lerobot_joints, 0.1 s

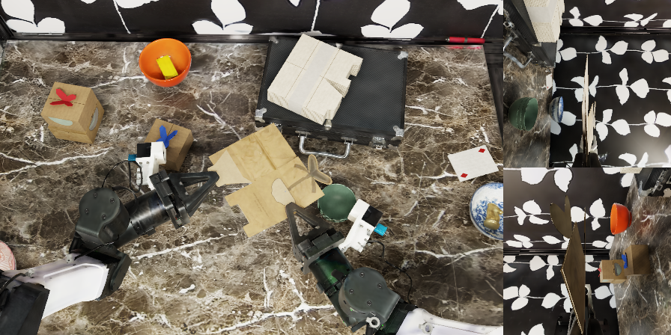R joints 55 78 14 62 24 90, 258 -54 175, 86 50 -3, -2 -2 -100, 2. L joints -19 90 23 65 41 -89, 314 81 174, 50 -86 -2, 3 -1 100, 2. Camera -1 -3 939, 40 2 -92, 1 -100 -2
{"right_j1.pos": 55.1, "right_j2.pos": 77.7, "right_j3.pos": 14.0, "right_j4.pos": 62.3, "right_j5.pos": 24.4, "right_j6.pos": 89.8, "right_grip.pos": 2, "left_j1.pos": -18.7, "left_j2.pos": 89.6, "left_j3.pos": 22.6, "left_j4.pos": 65.1, "left_j5.pos": 40.8, "left_j6.pos": -89.0, "left_grip.pos": 2}

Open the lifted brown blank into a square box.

{"right_j1.pos": 55.2, "right_j2.pos": 77.0, "right_j3.pos": 14.3, "right_j4.pos": 61.3, "right_j5.pos": 24.4, "right_j6.pos": 89.8, "right_grip.pos": 15, "left_j1.pos": -18.8, "left_j2.pos": 88.7, "left_j3.pos": 22.7, "left_j4.pos": 64.3, "left_j5.pos": 40.7, "left_j6.pos": -85.3, "left_grip.pos": 0}
